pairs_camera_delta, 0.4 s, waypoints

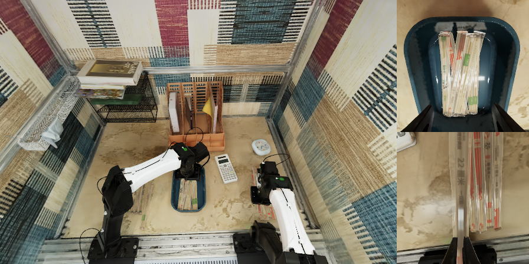R 270 301 802, 4 53 85, 100 5 -8, 9. L -47 217 853, 1 55 83, 100 -1 -1, 69. Camera 915, -1 -63 -77

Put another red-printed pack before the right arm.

R: position x=+85 y=+15 z=+15 rotation rx=+1.7 ry=-6.3 rz=-5.1 grip=-9 | L: position x=-1 y=+1 z=+2 rotation rx=+0.0 ry=-0.5 rz=+0.2 grip=+1
